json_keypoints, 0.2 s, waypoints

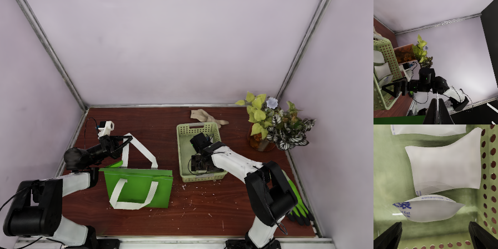R 324 -141 57, 31 -3 -95, -2 -100 2, 86. L 325 166 268, 39 -91 17, -26 7 96, 3. Camera -107 -59 885, 63 1 -77, 1 -100 -1
{"right": {"points": [286.0, -137.1, 171.2, 324.9, -88.1, 56.0, 322.3, -193.5, 58.5]}, "left": {"points": [279.0, 274.5, 247.4, 322.3, 166.6, 279.4, 328.5, 164.9, 257.1]}}

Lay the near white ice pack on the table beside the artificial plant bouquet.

{"right": {"points": [296.0, -134.0, 144.0, 336.5, -82.3, 30.5, 334.9, -188.0, 31.0]}, "left": {"points": [266.1, 274.0, 245.4, 308.2, 165.4, 276.0, 313.9, 164.1, 256.9]}}
